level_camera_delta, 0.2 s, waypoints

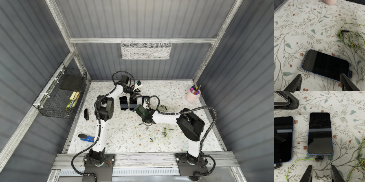R 72 816 475, 7 63 77, 100 -4 -7, 29. L 22 785 609, 83 56 9, 21 -14 -97, 62. Camera 894, 0 77 63, 100 1 0

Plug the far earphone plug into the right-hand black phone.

R500497496501500502501 L500500500500500500499
